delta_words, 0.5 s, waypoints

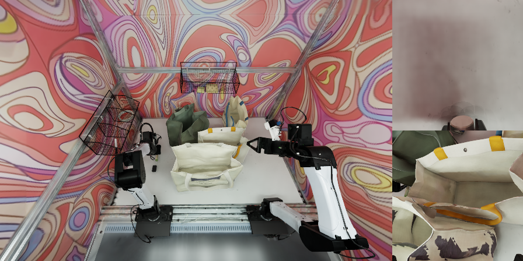R 275 545 359, -54 62 57, 83 50 25, 92. L -292 854 510, -2 90 43, 100 0 5, 17. Camera 893, -1 77 63, 100 1 0

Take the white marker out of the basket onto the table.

R right 0 L right 2 down 18 near 10 tipnear 3 open 13
